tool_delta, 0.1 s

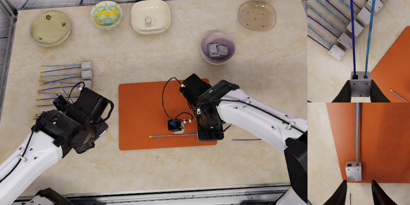R 133 815 230, 5 100 -2, -4 2 100, 42. L -203 754 217, -4 95 30, 74 -17 65, 24. Camera 853, -3 93 37, 100 4 0

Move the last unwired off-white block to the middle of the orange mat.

R509491491498504500501 L492474498507489472476
